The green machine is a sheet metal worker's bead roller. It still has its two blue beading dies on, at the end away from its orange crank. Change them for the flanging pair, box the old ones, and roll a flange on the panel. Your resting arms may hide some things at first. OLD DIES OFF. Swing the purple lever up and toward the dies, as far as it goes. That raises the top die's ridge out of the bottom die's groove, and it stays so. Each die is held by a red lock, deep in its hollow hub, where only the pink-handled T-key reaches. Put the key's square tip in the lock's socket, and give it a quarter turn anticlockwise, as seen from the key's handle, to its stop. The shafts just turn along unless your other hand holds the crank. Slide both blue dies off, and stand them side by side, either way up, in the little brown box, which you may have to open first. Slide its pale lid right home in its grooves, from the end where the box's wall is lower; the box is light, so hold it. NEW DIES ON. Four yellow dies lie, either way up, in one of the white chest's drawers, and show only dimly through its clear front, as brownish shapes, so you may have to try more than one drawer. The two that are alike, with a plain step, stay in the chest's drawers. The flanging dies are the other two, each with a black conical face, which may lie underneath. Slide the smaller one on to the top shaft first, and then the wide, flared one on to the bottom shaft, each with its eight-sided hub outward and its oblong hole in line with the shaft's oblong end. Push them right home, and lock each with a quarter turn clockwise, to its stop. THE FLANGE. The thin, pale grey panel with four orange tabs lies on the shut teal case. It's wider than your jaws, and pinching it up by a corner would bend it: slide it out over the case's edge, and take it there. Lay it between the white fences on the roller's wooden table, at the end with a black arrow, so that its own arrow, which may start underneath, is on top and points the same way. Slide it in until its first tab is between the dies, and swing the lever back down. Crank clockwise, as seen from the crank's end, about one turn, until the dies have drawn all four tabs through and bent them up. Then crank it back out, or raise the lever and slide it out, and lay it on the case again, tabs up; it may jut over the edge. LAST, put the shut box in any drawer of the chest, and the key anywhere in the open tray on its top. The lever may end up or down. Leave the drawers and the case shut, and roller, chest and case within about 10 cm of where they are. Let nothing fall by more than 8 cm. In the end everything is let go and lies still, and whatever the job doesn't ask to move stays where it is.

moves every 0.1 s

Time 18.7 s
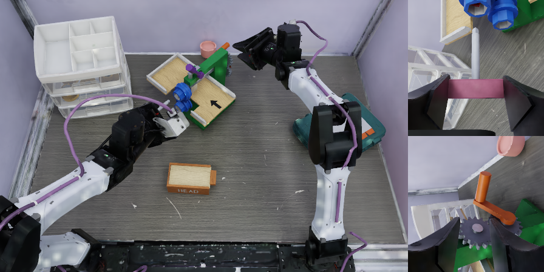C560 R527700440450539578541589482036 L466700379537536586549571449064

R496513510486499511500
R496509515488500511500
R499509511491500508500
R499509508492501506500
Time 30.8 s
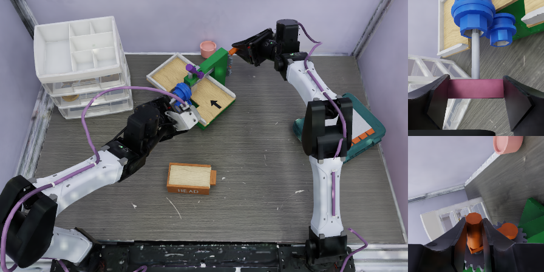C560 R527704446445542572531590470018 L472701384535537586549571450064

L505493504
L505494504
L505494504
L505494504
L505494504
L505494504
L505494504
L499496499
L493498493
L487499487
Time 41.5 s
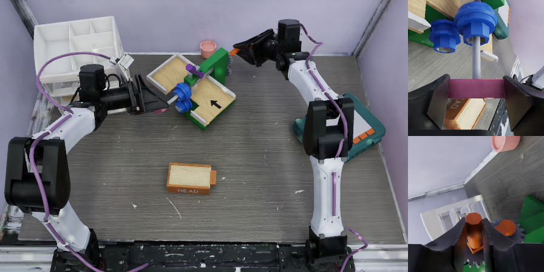C560 R527704446445543571531590469018 L471700388588527540544420459064

R497500503 L488500487503498505490
R498499503 L479500478502498505490
R498500502 L472501468502499504490
R499500502 L475504470505499508490
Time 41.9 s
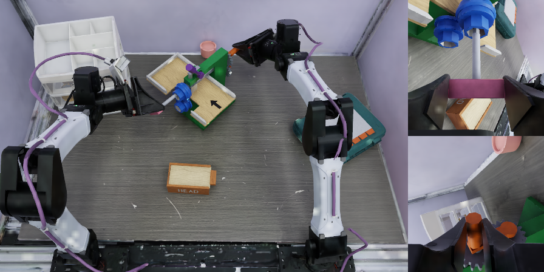C560 R527704446446543572531590469018 L467698385585529545549425455064

L483510475508501512490
L495516479511502516490
L497522482511502518490
L499525481512501520490
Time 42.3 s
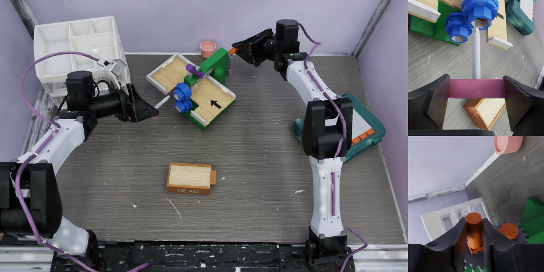C560 R527704446446542572530590470018 L464699383580533550559440445064

L498523483513501520490
L496521484514501521490
L495521486515501521490
L495521487515500521490
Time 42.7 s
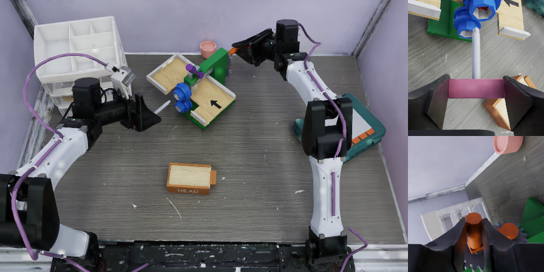C560 R527704446446542572530590470018 L464702381573539556568462437064

L495521487516500521490
L495519490517500521490
L495517492518500521490
L494515493519500521490
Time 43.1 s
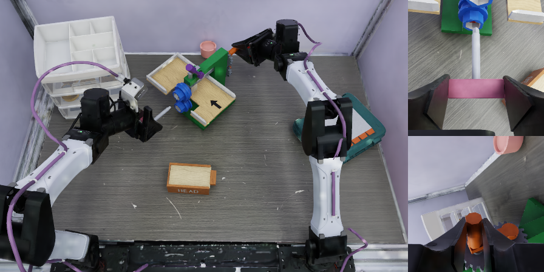C560 R526704447445542572530591470018 L465706379566542562572487432064

L494516493519499522490
L493515494519499522490
L493514495520499521490
L492513496520499521490
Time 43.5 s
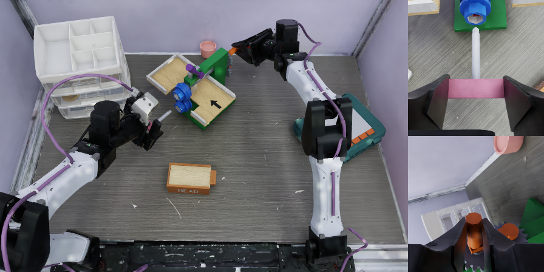C560 R526704447445542572530591470018 L465709377558542570572514432064

L491513496520499521490
L492511496520499521490
L492509497521499521490
L492509497521498521490
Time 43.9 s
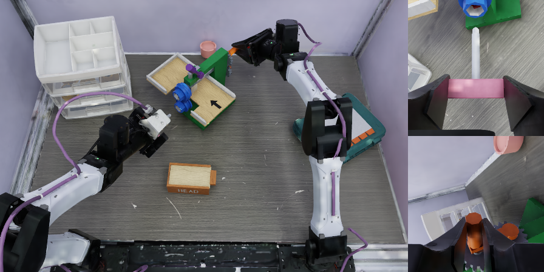C560 R526704447445542572530591470018 L465713376550540577566540436064

L491508497521498521490
L492507498521498521490
L493508500521498521490
L497508504515498516490
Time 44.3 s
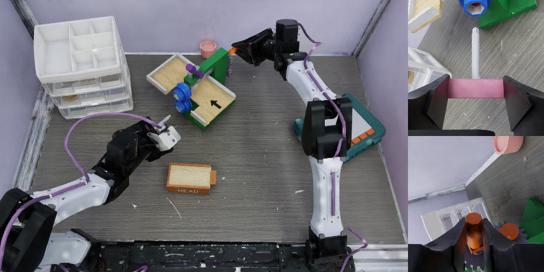C560 R526704447445542572530591470018 L465715375544533583556563446064

L500507507510498510490
L500502508506498506490
L501500507504499503490
L504499506502500502490
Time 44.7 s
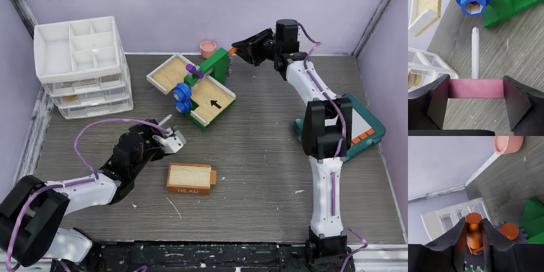C560 R526704447445542572530591470018 L466716378541531586552569450064

L506498507
L507499507
L506500504
L503502501
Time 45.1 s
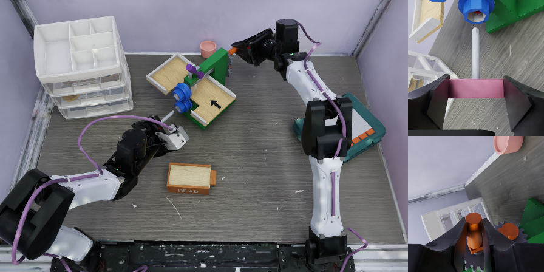C560 R526704447445542572530591470018 L468716380541530586552570451064

L501501500
L500501499
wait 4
L500502499
hold
hold
L500502499
hold
hold
L503501503
L505500506
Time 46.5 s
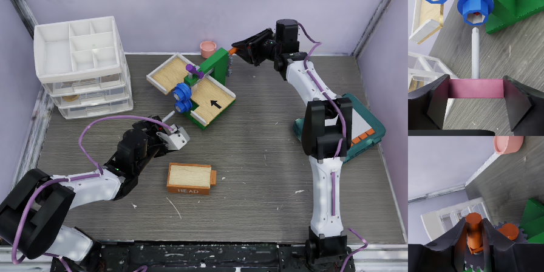C560 R526704447445542572530590470018 L468716380541531586551570450064

L506499507
L505496506
L502495504
L503497505
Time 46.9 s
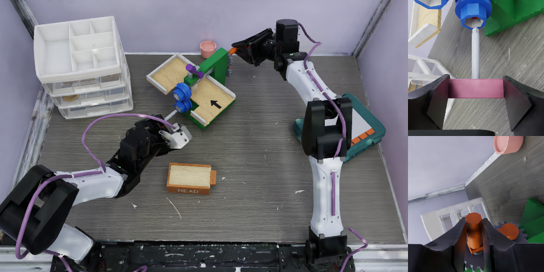C560 R526704447445542572530590470018 L469716381541531586551570450064

L505497507
L505497506
L505497506
L505497507
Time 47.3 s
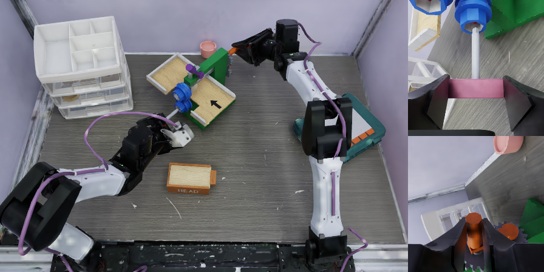C560 R526704447445542572530590470018 L471716383541531586551570450064

L504497507
L503498505
L501497502
L501497502
